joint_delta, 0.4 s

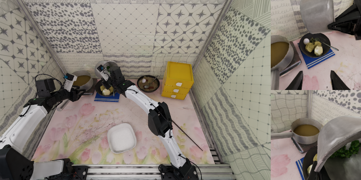R joints 40 135 129 -14 -9 -13, 506 156 246, 59 72 -35, 80 -59 13, 5. L joints 8 79 65 -22 33 22, 405 275 252, 75 -45 -48, -51 -86 2, 50. Camera -46 -58 800, 63 -1 -78, 0 -100 1

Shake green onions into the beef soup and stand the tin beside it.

R496554504607495509495
